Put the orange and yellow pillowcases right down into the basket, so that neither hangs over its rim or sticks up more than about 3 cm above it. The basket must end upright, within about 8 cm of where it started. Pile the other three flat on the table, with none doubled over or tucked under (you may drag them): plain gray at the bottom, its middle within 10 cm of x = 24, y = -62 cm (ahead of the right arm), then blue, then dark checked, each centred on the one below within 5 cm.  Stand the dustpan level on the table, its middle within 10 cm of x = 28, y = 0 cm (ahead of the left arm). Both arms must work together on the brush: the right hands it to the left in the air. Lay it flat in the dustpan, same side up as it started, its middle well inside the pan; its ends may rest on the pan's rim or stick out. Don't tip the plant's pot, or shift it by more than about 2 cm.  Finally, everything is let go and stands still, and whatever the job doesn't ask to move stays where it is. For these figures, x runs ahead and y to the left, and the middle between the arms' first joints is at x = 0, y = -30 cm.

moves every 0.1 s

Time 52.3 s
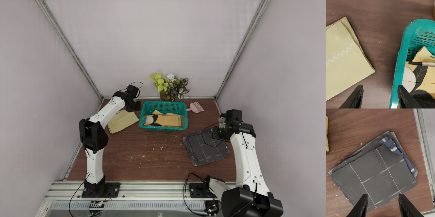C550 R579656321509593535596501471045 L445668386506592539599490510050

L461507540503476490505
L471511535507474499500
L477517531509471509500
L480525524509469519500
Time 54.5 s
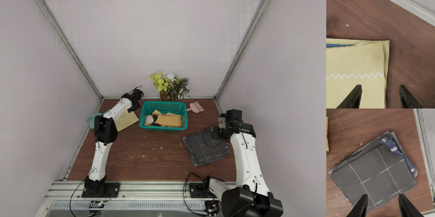C550 R579656321509593535596501471045 L431680399465583543582505557053

L501504499
L501504500
L501504500
L501503500
L501503500
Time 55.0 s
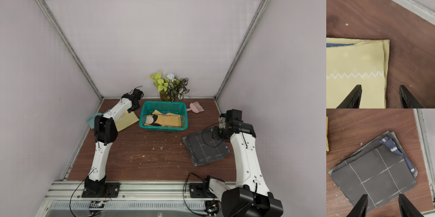C550 R579656321509593535596501471045 L431681399465583543582505557053

L501502500
L501502500
L500502500
L496515505498502500500
L493526510496503499500
L491534513495504498500
L490540514494504499500
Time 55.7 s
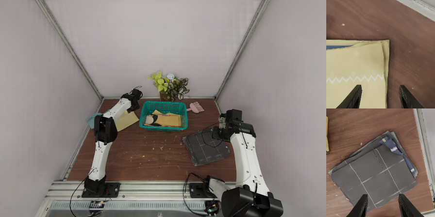C550 R579656321509593535596501471045 L429684401467585541584506554053

L493534511496503499500
L499527509497503499500
L502520507
L502522506498501500500
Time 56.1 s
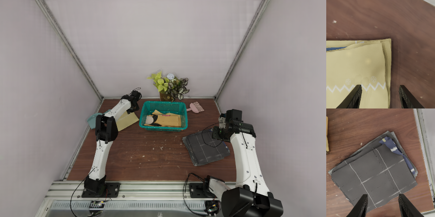C550 R579656321509593535596501471045 L428689402469586539585507552053

L500524505
L500526504497500500500
L500524503497500500500
L499521504
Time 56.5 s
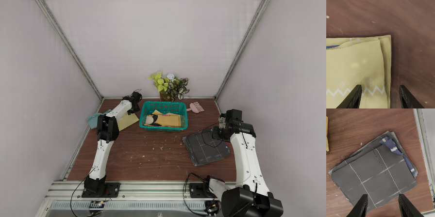C550 R579656321509593535596501471045 L428694402469587538586509551053

L499520504498500500500
L499517504
L498515505
L498514504
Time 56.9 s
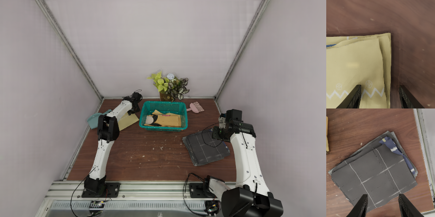C550 R579656321509593535596501471045 L428695402469588537586509551053

L498513504499499500460
L498513504499499500460
L498514504499499500465
L498516500498499501486
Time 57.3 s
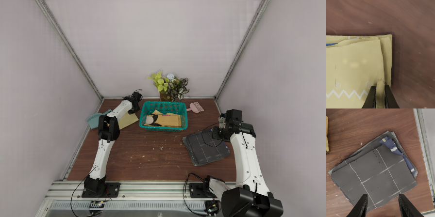C550 R579656321509593535596501471045 L429695403469587538586508551010

L497513498498499501492
L498511498498499501492
L498510498498499501492
L498510498
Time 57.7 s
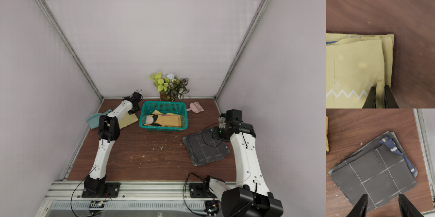C550 R579656321509593535596501471045 L428696404469587538586508551009

L498509497
L498508496
L498508496
L498508496
L498508496
L498508496
L498508496
L505488487496506494492
L511468478494513488492
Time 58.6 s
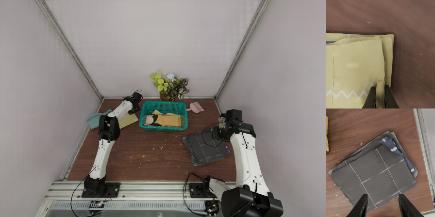C550 R579656321509593535596501471045 L429696403470588538586508550009

L517448469493519486492
L522429465494523486492
L529413467498526486492
L532402471502527485492
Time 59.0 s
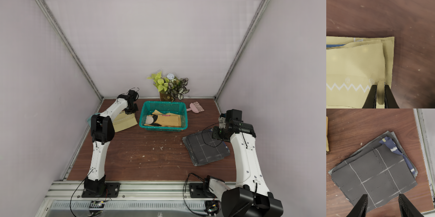C550 R579656321509593535596501471045 L432686394488594531595501533009

L538401475505526479492
L544404479507524473492
L554410484510517470492
L560414485513511469492
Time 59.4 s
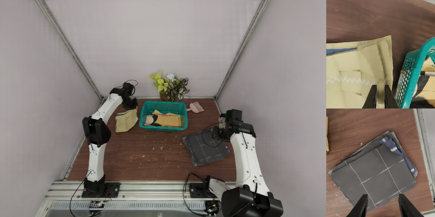C550 R579656321509593535596501471045 L443668390514593533597480516009

L566416487514506469492
L571414489516502468492
L575411491517500466492
L573410492516499464492
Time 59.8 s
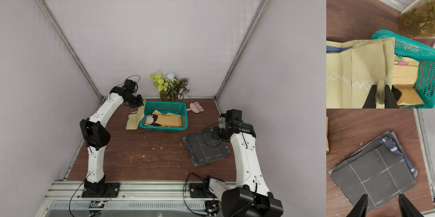C550 R579656321509593535596501471045 L461655388537585538588455513009

L573416493514499465492
L574423494513500466492
L575447492512502475492
L576466491511504482492
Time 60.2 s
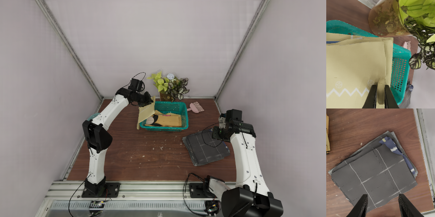C550 R579656321509593535596501471045 L481648386554573542576437513009

L573482491510505488492
L569496495509504492492
L559514500508504497492
L552523502508504499492
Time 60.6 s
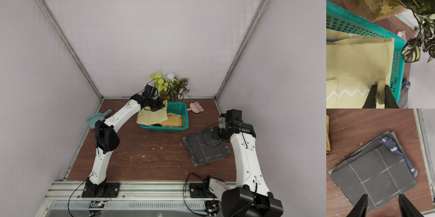C550 R579656321509593535596501471045 L502659382558572538575435508009

L544523504509505500492
L541520505510505499492
L540521505511507500492
L540525503510508501492
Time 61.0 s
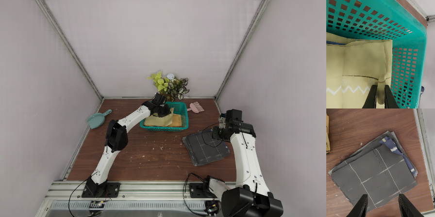C550 R579656321509593535596501471045 L512674381558574535578437505009

L528509504510506501517
L516491506510503499517
L509470507510502497514
L507460510511501495500
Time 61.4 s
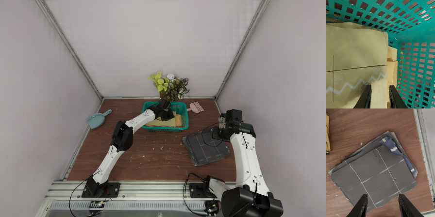C550 R579656321509593535596501471045 L517687379555577532581441501024

L507460508510501495500
L507460508510501495500
L507462507509501495500
L506465505507501495500
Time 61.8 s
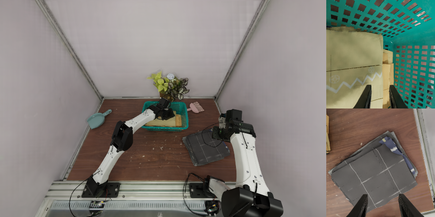C550 R579656321509593535596501471045 L518684381557575535580440498024

L505470502505500496500
L503479500503500497500
L502490499
L500502499
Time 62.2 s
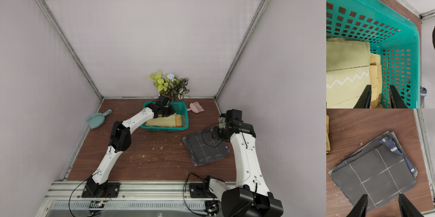C550 R579656321509593535596501471045 L519675382560570539577437495024

L500509498
L500509498
L499509498
L499509498
L499509498
L499509498
L499508499
L499508499
L499508498
L500508498
L500508498
L499508499
L499507499
L499507499
L500507499
L500506499
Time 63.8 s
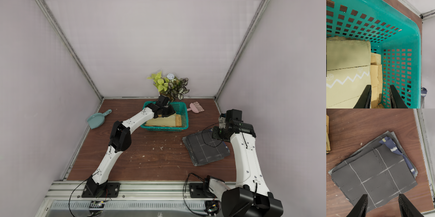C550 R579656321509593535596501471045 L519676382559571538578437495024

L500505500
L499503500
hold
hold
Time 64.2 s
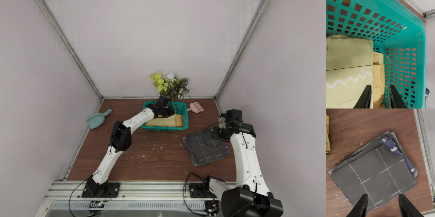C550 R579656321509593535596501471045 L519678382559572537578438496024

L501497500
L501497500
L501497501
L492476497503500500500
L484455493505500499500
L470453493505499503500
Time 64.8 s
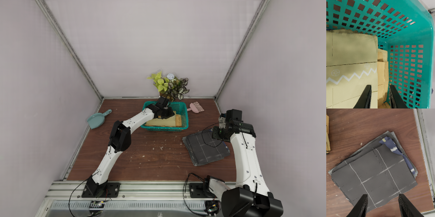C550 R579656321509593535596501471045 L517679379557574535580440498024

L461445497507498505500
L453446503509497507500
L461462504507498507500
L459475501505498509505
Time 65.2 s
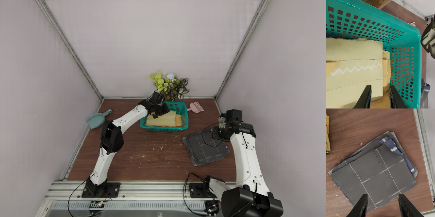C550 R579656321509593535596501471045 L506668380552575540583444497025

L458482499503498511505
L451482496502498513500
L460476499504498510500
L458472500505498510500
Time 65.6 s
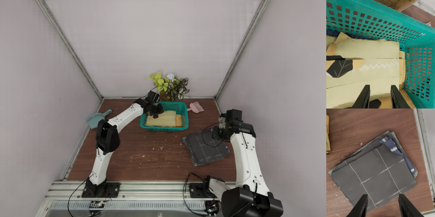C550 R579656321509593535596501471045 L495670380543581540588453499028

L456473499505499511500
L450476497503499513500
L458478498503499511500
L457479497503499511500
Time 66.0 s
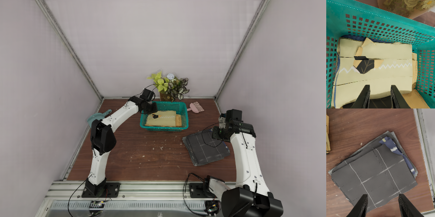C550 R579656321509593535596501471045 L482667381533585541593463500028

L456480495502500511500
L451480495501500512500
L459478497502499510500
L457479497502500510506
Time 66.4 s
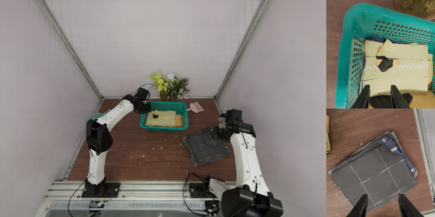C550 R579656321509593535596501471045 L470667381524589540596473502030

L456480495501501511506
L451481494499501512500
L458481495500500510500
L458480495500500510500
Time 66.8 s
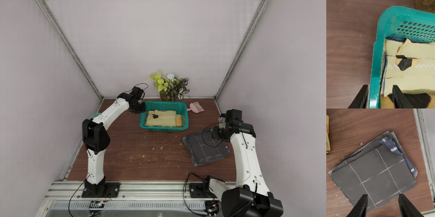C550 R579656321509593535596501471045 L458668381515592536598483503034

L457477495500501510500
L452476495500502511500
L460474497502501509500
L459473497502501510500
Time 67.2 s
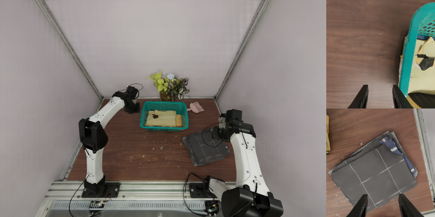C550 R579656321509593535596501471045 L445669381507595532600492504034

L459473496501502510500
L453473496501502511500
L461475496501501509500
L458479495500501510506
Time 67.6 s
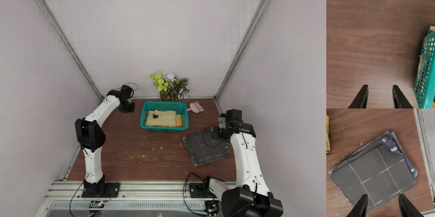C550 R579656321509593535596501471045 L435668381500596529600499503034

L458479495500502511506
L453481496499503511500
L461481497500502509500
L460485497499502509500
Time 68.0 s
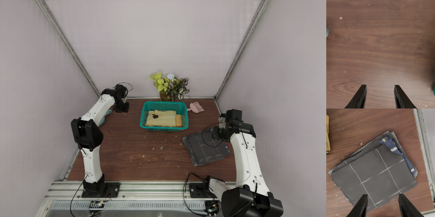C550 R579656321509593535596501471045 L422668381491596526600508502039

L460490496497502510500
L455495496495503510500
L462495497496502509500
L461503497494502509500
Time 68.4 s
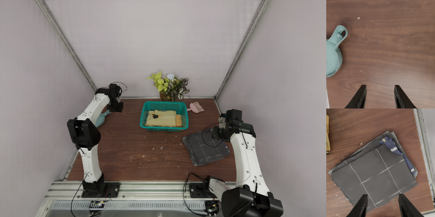C550 R579656321509593535596501471045 L410667380485596524599515501039

L461509496492503509500
L457513496491503509500
L465508496493502507500
L463507496493502508506
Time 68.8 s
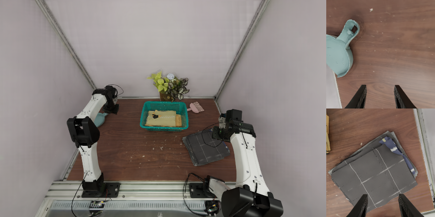C550 R579656321509593535596501471045 L399672380480597516598521498040

L463507497492503508506
L460508497492503508500
L464508496492503507500
L467507494492502507500
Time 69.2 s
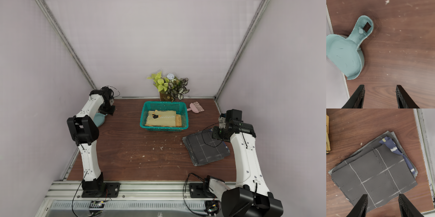C550 R579656321509593535596501471045 L389677380475596511596526495044

L473503496494503506500
L477502496495503506500
L478501495495502505500
L480500496495501505500
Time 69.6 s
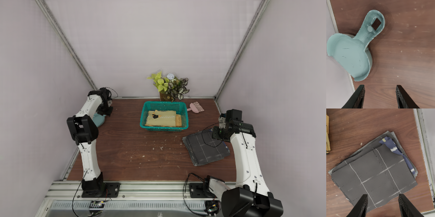C550 R579656321509593535596501471045 L383679380471596508595529492044

L483500497496501504500
L485500496496501504500
L486499495496501504500
L486499496496500504500
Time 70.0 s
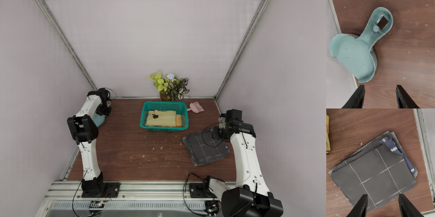C550 R579656321509593535596501471045 L379680381470595506595531490044

L486499496496500503500
L488499496497500503500
L491497494497500502500
L493496495498500502500
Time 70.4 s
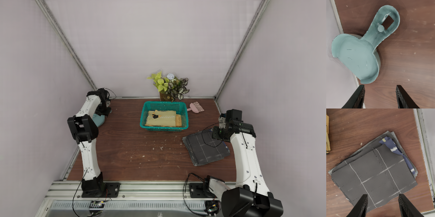C550 R579656321509593535596501471045 L377681381469595505594532490044

L495496495498500502500
L495496495498500502500
L495496495498500502500
L495496496
L496497497
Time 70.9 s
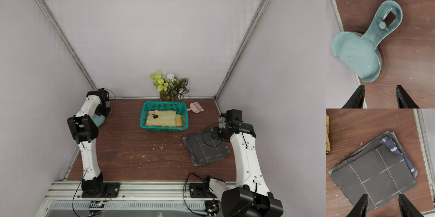C550 R579656321509593535596501471045 L376681380468595503594533489044

L498497499
L500498500
L501498501
L501498501
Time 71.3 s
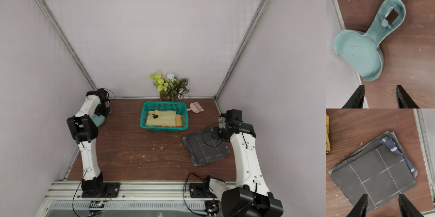C550 R579656321509593535596501471045 L376680379467594502594533489044

hold
hold
hold
L496513500
L493523500500501500500
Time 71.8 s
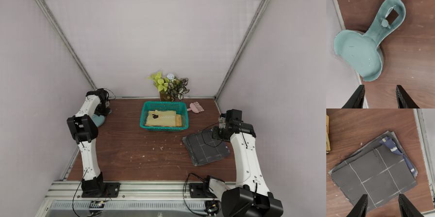C550 R579656321509593535596501471045 L376682379467594502594533489044

L491530499
L489525502502502500500
L491514505504501500500
L493510506504501500500
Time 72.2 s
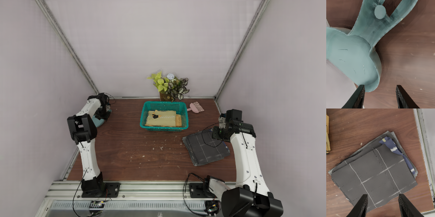C550 R579656321509593535596501471045 L373691377467594500594533487044

L495507507504501500500
L496509505503501500500
L496510502
L496511501
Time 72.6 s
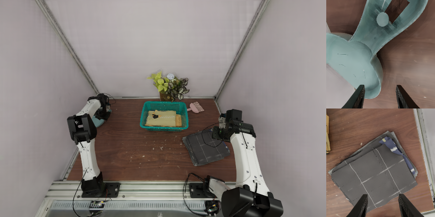C550 R579656321509593535596501471045 L372693379467594502593533487044

L495511501
L495511501
L496511501
L498510500
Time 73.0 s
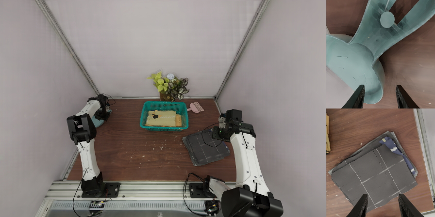C550 R579656321509593535596501471045 L371694379466594503593534487044

L499508500
L500508499
L500508498
L500508498499499499460
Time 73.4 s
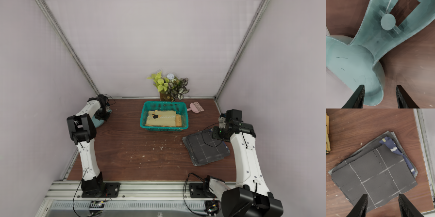C550 R579656321509593535596501471045 L371695379466594503593534487034

L500506498500500499460
L500504500500500499477
L500504500
L501503500
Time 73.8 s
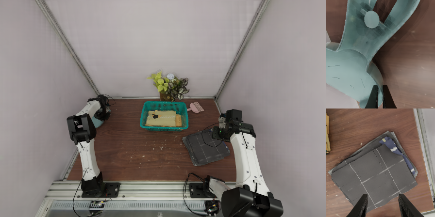C550 R579656321509593535596501471045 L370695379466594503593534487004

L501503500
L501503500
L501503500
L501503500
L500503500
L500502500
L500502500
L500502499
L500502500
L500502499
L500502499
L516486499
L533469499500502500497
L541464486500516500497
L545460475500529500497
L536461465502540500497
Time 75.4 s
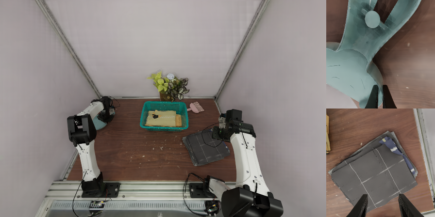C550 R579656321509593535596501471045 L381694371470595502591529470004

L525463469506546499497
L516467477509549499497
L515471481510551500497
L515473482510553500497
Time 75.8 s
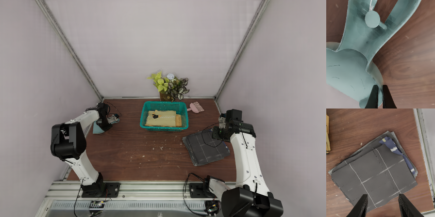C550 R579656321509593535596501471045 L387692355478597512570525433004

L517475480509554500497
L518475479509554499497
L519476478509554499497
L520478475508555499497
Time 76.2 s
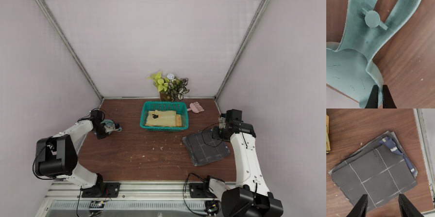C550 R579656321509593535596501471045 L391690343491597522531524408004

L522480472507555499497
L523489471507551499497
L524497469506547499497
L522507475506534499497
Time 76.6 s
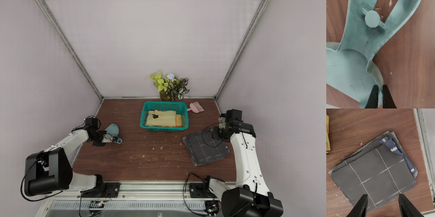C550 R579656321509593535596501471045 L395692330504597523488524404004

L519511484506522499497
L513503498507512499523
L510496504506507499523
L508495503504505498517
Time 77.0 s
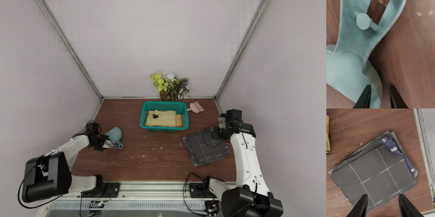C550 R579656321509593535596501471045 L398696327507596525477526406025

L506491504504503499500
L506491504503503499500
L506491503503502499500
L505491503502502499500
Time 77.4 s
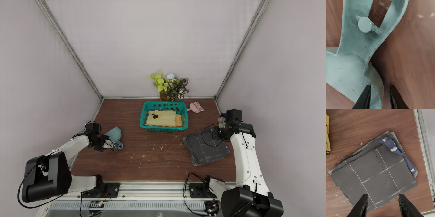C550 R579656321509593535596501471045 L398696327508596527476528407025

L503491503
L502493502
L500494502
L500496502
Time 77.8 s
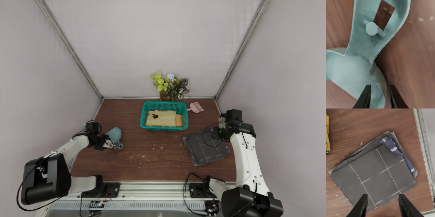C550 R579656321509593535596501471045 L399694328509596528475529408025

L499498502
L500499501
hold
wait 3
R495507520502498503495 L499479493501498500500
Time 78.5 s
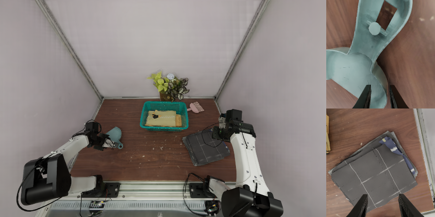C550 R579657321509593535596501471045 L399694328509596528475529408025

R491514541503497506495 L498457487501497499500
R487519560504496508491 L510447487503486492500
R485517570507496510493 L522452486502475485500
R484511574510496510491 L534473485500465477508
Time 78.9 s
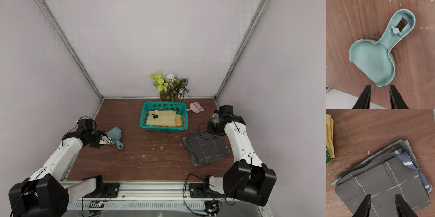C550 R576665335501595532597507476034 L402677327511592537488538409027

R484508575512497511494 L540485488498460473508
R483509575512496511491 L540488495500456472508
R483511573511496512493 L539491497501454471500
R482511573510496512491 L536491500502452471506
